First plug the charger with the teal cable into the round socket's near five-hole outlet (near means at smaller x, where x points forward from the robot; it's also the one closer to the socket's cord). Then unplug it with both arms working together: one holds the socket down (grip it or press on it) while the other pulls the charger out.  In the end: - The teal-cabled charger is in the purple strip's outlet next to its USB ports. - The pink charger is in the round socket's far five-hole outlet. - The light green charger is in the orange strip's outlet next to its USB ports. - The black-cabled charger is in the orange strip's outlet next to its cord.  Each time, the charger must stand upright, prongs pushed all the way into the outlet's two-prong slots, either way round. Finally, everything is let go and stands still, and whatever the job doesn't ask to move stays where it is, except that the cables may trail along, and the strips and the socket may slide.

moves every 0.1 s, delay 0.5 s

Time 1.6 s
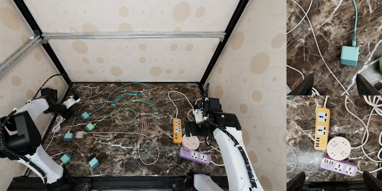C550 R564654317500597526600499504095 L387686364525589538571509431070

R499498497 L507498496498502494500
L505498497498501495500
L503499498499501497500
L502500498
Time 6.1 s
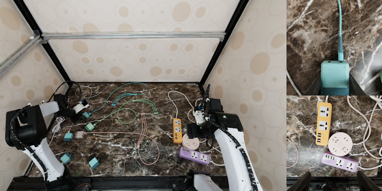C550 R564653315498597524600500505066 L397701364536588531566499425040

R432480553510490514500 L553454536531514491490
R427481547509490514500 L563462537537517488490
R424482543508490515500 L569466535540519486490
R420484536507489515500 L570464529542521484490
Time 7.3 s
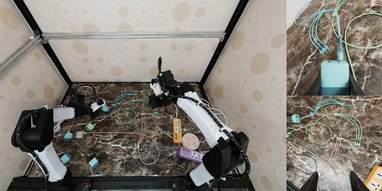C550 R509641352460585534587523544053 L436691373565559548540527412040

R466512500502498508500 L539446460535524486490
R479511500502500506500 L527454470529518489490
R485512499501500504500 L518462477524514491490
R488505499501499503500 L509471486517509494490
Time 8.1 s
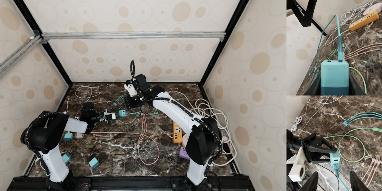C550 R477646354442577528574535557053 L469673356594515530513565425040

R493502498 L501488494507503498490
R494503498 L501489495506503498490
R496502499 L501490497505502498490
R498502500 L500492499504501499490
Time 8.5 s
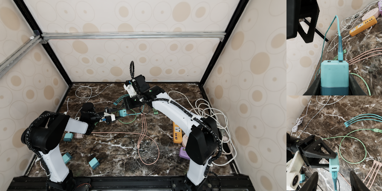C550 R476646354441575529574535557053 L471670354596510527513570429040

L500495500
L500497500
L500498501
L500498501
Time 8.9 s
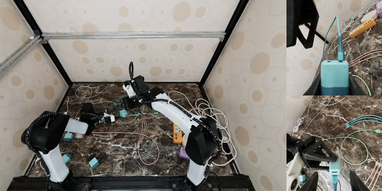C550 R475646354440575529573536558053 L471668353597508525512572431040

L500498501
L500498501
L500498501
hold
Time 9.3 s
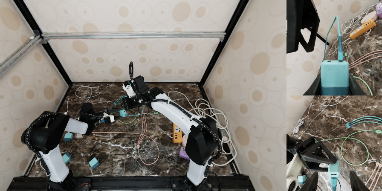C550 R474646354440574530573536558053 L471667353597506524512573433040

hold
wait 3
R499506496
R498512492
R496521488
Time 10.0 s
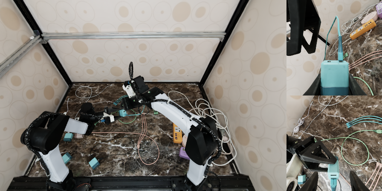C550 R474646354440574529573536558053 L471667353597506524512574433040

R494521487
R492514493505502502500
R491505500507503503500
R491493507508503504500
R493489510507503504500
R496488510506503503500
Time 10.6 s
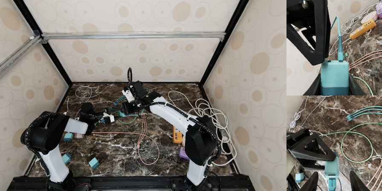C550 R473655350442577525573537557053 L471667353597506524512574433040

R499491507505503502500
R500493505504502501500
R501493504503502500500
R501493504503502500500
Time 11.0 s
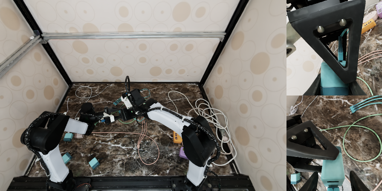C550 R471662347441577525573537558053 L471667353597506524512573433040

R501493504503502500500
R501492503503502500500
R501493502
R500493502
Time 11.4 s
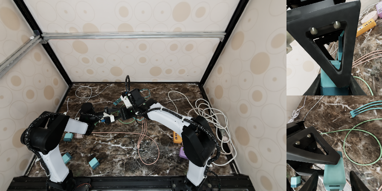C550 R470662348440575527573537558053 L471667353597507524512573433040

R500493501
R500493501
R500493500
R500494500
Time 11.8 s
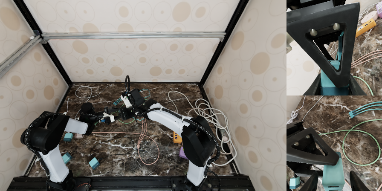C550 R470662349441576529574536557053 L471667353597507524512573433040

R499496500
hold
hold
hold
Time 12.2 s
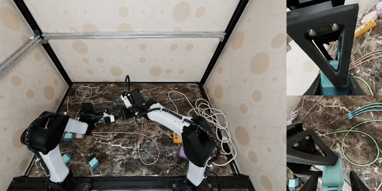C550 R470661349441575530574535557053 L471667353597507524512573433040

R500499500500499501460
R500499500500499501460
R500499500499499501467
R499499499499499501476
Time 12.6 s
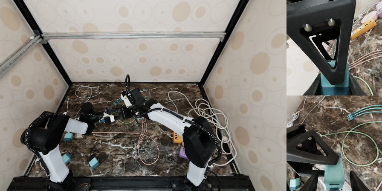C550 R470660349441575531574535557053 L471667353597506524512573433040

R499499499499499501476
R499499499499499501476
L499500500500500500530
L499500500500500500530
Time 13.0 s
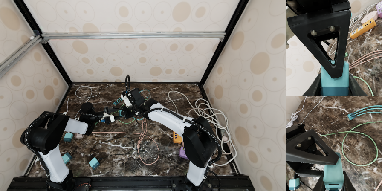C550 R471660349441575531574535557026 L471667353597506524512574433040

L494499498500500500527
L488500496
R504496500 L479500493497500500500
R507492498 L470502490494500500500
R518483492502503498490 L486502492483500500460
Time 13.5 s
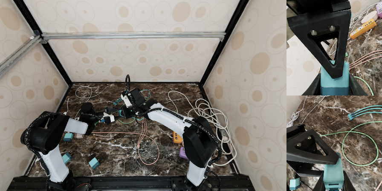C550 R470660349441575530574536557026 L471667353597506524512574433055

R528474487502504498490 L507501496473499500460
R548479487503514493490 L512502499477498500460
R562489489504522489490 L505510505479496501462
R575499496507532484490 L516517513466492502462
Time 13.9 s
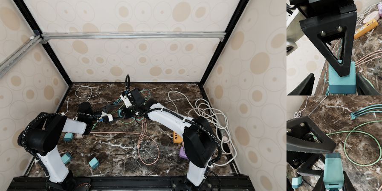C550 R470660348439574529573537558026 L468664353597505525513575435069

R590503505509541480490 L527518525451487503462
R605505512511549476490 L539516531440481505490
R603505514512550477490 L553510520441483505500
R600509513511551478490 L563511503441485506500
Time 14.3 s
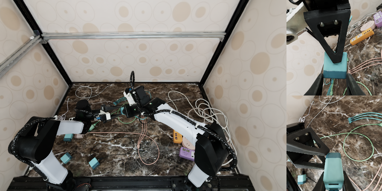C550 R476650345439571534574537556025 L471657349598504518510572431038

R500500500500500500490 L500500500500500500500
R500500500500500500490 L500500500500500500500
R491499500500496502490 L490504503504500500500
R503502503502502498490 L506499498
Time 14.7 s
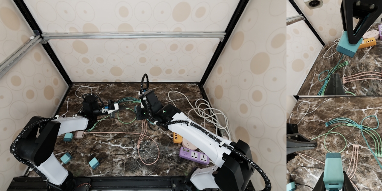C550 R496645343462572558592523531025 L482654353597511522515545412000

R503502503502502498490 L507501495
R503502503501502498490 L501503499
R503502503501502498490 L500503500
R503502503502502498490 L499503501
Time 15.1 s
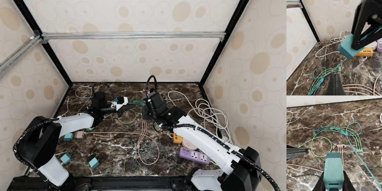C550 R505644344474572564597519517025 L490652353596516523518528406000

R512504501499505497490 L499503501
R521505499497509497490 L500503500
R543509493492517496490 L507503499495499501500
R564512486487525495490 L513503497490498502500
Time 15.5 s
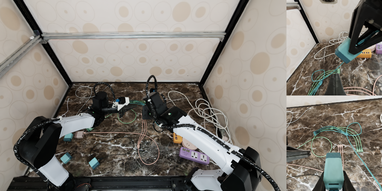C550 R504644344474572564597519517025 L492651352597515521516528405000

R582515481482532494490 L530503494478495503500
R589519475479534493490 L545504490467492504500
R590522472476535493490 L554506485458488505500
R589521469476535493490 L555511483453484508500
R585519467475533495490 L551519479449480510500
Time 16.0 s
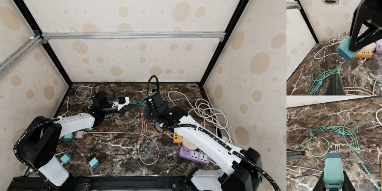C550 R509645344480574564598519509025 L493651352597516521516527405000

R579518465474531496490 L549526475448477513500
R564519461470524503490 L544531466448473515500
R548523459467518510490 L541532459450471517500
R530529454462511519490 L534530452453468517500
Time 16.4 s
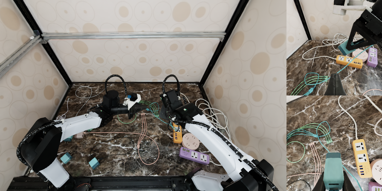C550 R535648340502585553595515473026 L508647345596523519518503402000

R517531451460505526490 L528528449457466517500
R507532452462501528490 L516528454464467517500
R501530454466498528490 L508529459470468516500
R498530461474497523490 L499528475478473514500
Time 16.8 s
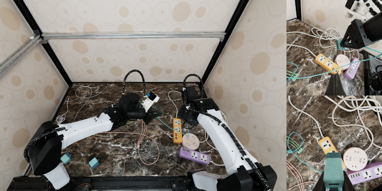C550 R560652335517593531580506440026 L528645332590539519534462414000

R498529467481496517490 L495527487485478512500
R497528471485496512490 L492524500491485510500
R497527475488497509490 L493521505495490508500
R497521481490498507490 L496518505497494506500
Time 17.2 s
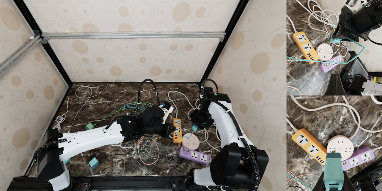C550 R572661327499600500571501429026 L541645311580557519556440444000

R496516483491498506490 L498516504499496505500
R494511483491499506490 L499515504499497504500
R493509481490499506490 L499514504500498504500
R493508480489499506490 L500512503500498503500
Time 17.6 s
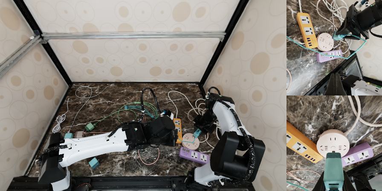C550 R575669323488599489571501430026 L541647304572566523569438464000

R492507480489500506490 L500507501
R492507480489500506490
R492507479489500506490
R492506480490500506490
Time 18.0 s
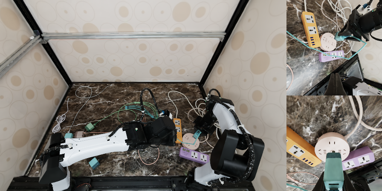C550 R576671323488599490572502431026 L540649305569568525572439467000

R494502484492500505490
R496499490495500503490
R497499494497500501490
R499499497
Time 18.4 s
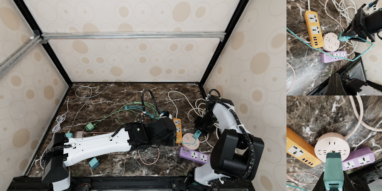C550 R576672323487598489573502431026 L540652306567570526574441468000

hold
hold
hold
hold
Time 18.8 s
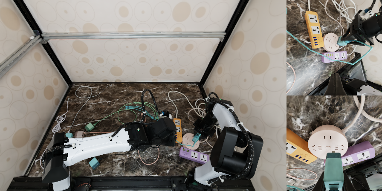C550 R575674319483597482573500431026 L540652306567570526574441468000

R501503499501500500490
R502507497502500500490
R502510497
R504510500504500499490
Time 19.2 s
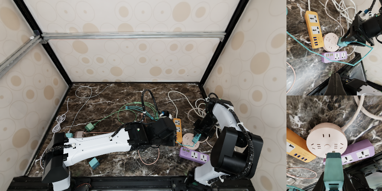C550 R574673318482596481573500431026 L540652306567570526574441468000

R505508505506500498490
R505506506506500498490
R504504506506500498490
R504502506505500498490
R504500506505500499490
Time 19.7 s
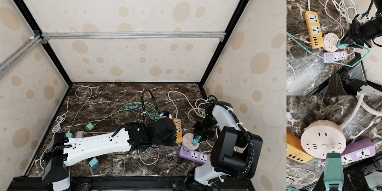C550 R574676316481596478572499431026 L540652306567570526574441468000

R504499506505500499490
R503498505504500499490
R502498505504500499490
R502498504504500499490
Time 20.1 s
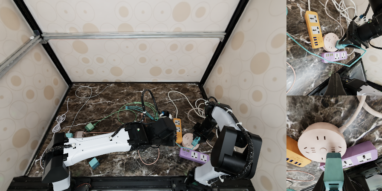C550 R574679316481596479572499431026 L540652306567570526574441468000

R502498504504500499490
R501499503
hold
hold
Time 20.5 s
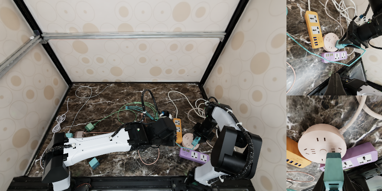C550 R575679316481596480572500431026 L540652306567570526574441468000

hold
hold
hold
R500501499499500500490
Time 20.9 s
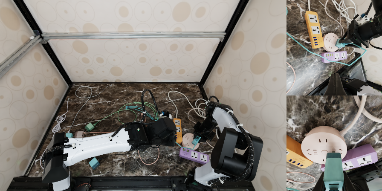C550 R575678317482597483572501431026 L540652306567570526574441468000

R501502498498500500490
R501503498
R500504498497500501490
R500505498497500501490
R500506497496500501490
R500506497496500501490
R500505498496500501490
R500504498497500501490
R501504498
R501503498
R500503498
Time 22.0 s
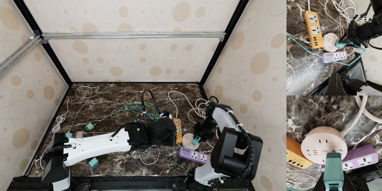C550 R575679317482597483572501431026 L540652306567569526574440468000

hold
hold
hold
hold
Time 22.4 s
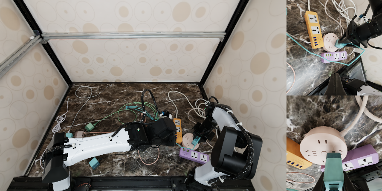C550 R575679317481597482572501431026 L540652306567569526574440468000

R500502499 L508502503
R500504499500500499490 L516505506
R500506499501500499490 L535514513
R500507499 L551524519
R501507501502500499490 L549544519
R501507501 L540559517500501503500
R501509501 L528566513
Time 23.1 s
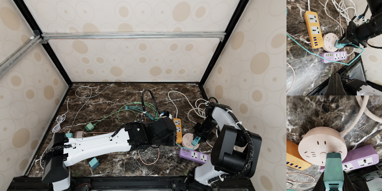C550 R575680317481596481572500431026 L541652306567569526574440468000

R501510501 L528561513
R501512501 L529546513501501497500
R501512501 L530533514502501496500
R501510501 L526517513502500496500
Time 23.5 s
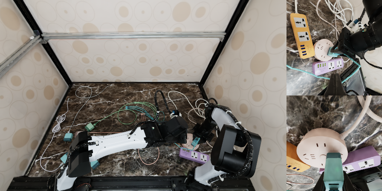C550 R575682316481596481572500431026 L555660311568569526573440468000

R501511501 L520508512502500496500
R501511501 L512503509
R501511500 L507503507
R501511500 L504505506
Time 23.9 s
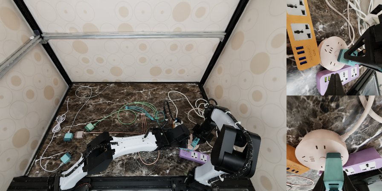C550 R575683316481596481572501431026 L562682313565572525576443468000

R501511500 L503506506
R501511500 L503506506
R501511500 L503506505
R501511500 L501506505
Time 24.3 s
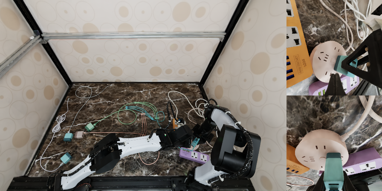C550 R575683316481596481572501431026 L567684314567570525574441467000

R501511500 L500504504
R501511500 L500501503
R501511500
R501511500
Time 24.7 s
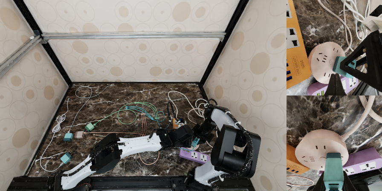C550 R575683316481596481572501431026 L568684315568569525573440467000

R501511500
R501511500
R501511500 L503505501
R501511500 L506510504
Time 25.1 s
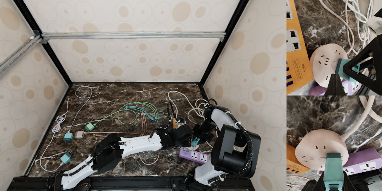C550 R575683316481596481572501431026 L568685316567569526574441467000

R501511500 L506516504
R501511500 L504520503
R501511500 L501518502
R501511500 L501514502
R501511500 L499511501
R501511500 L497512500
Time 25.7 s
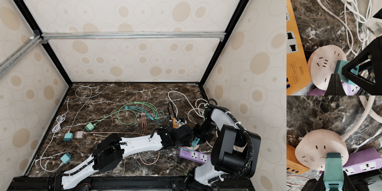C550 R575683316481596481572501431026 L569686316568569526573440467000

R501511500 L494516499
R501511500 L492519498
R501505500501500500490 L493514499
R502499499501500502490 L491514498499500503500
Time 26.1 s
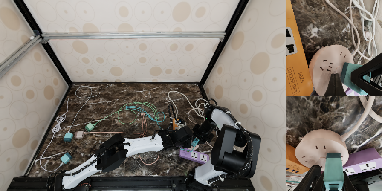C550 R575683316481596481572501431026 L570691317567570525574441467000

R502496500502500503490 L489514497498500505500
R503494501502500504490 L489514498498499505500
R503490501502499503490 L489514497498499506500
R503487501 L489514497498500506500
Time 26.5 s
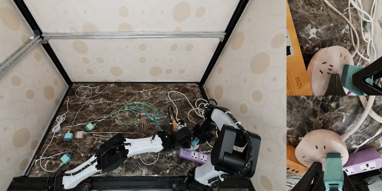C550 R575683316481596481572501431026 L571693317570567526571439466000

R502483501 L488514497498500506500
R501480501 L488514497498500506500
R500477501 L488514497498499507500
R500475501500500498490 L489515497498499507500
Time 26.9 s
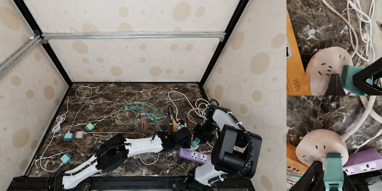C550 R575683316478596483572504431026 L572693317571565526570438466000

R500474501500500497490 L490516497498500507500
R499473501500501495490 L491515497498500506500
R499477501501501494490 L494512498498500504500
R498481500501501494490 L495511498499500504500
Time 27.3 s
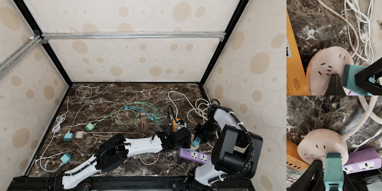C550 R576681316477596483572505431026 L572692317572564527570437466000

R500485500501501495490 L495511498499500504500
R502488501501501496490 L495511499499500504500
R502489502502501496490 L495510498499500504500
R502490503502500496490 L495510499499500504500
